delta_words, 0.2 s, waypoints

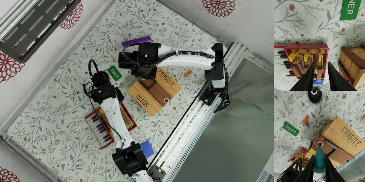R 32 815 231, 1 100 0, 98 -1 -19, 24. L -110 897 121, 4 100 2, 82 -5 57, 32. Camera 985, 0 98 19, 100 0 0

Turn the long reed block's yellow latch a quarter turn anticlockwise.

R up 2 away 1 tipaway 0 close 11 L left 1 down 3 near 2 tipnear 1 cw 2 tipleft 2 close 1
